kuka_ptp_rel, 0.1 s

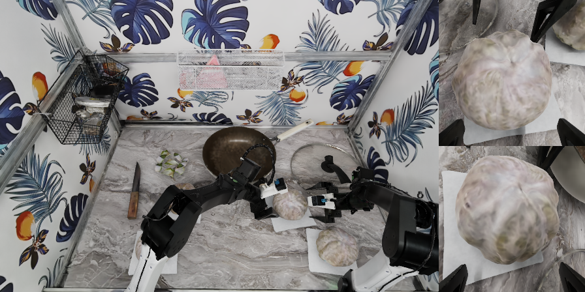R joints -21 94 49 -37 -48 -114, 307 -288 61, 35 66 -67, 91 -6 42, 92. L joints -45 125 89 -14 36 34, 311 -147 67, -5 -77 -63, -100 5 3, 92. Camera -99 67 864, 66 -4 -75, -7 -100 -1

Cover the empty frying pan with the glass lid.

R: GRIP(93.0)
L: PTP_REL {A1 0.00, A2 0.03, A3 0.11, A4 -0.05, A5 0.00, A6 -0.01}
L: GRIP(93.0)
